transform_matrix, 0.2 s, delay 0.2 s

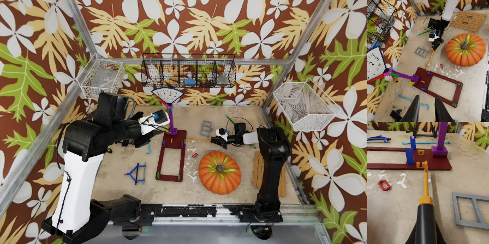R 404 -122 37, 14 93 -34, 99 -13 5, 12. L 202 155 439, 47 -62 -63, -88 -31 -36, 20. Camera -118 66 881, 63 0 -78, 0 -100 0
right matrix: 0.003 0.990 0.143 0.404 0.347 -0.135 0.928 -0.122 0.938 0.047 -0.344 0.037; gripper: 0.012
left matrix: -0.026 -0.881 0.472 0.202 -0.722 -0.310 -0.618 0.155 0.691 -0.357 -0.629 0.439; gripper: 0.020

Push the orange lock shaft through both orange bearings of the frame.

right matrix: 0.037 0.994 0.105 0.394 0.319 -0.112 0.941 -0.116 0.947 -0.001 -0.321 0.021; gripper: 0.000
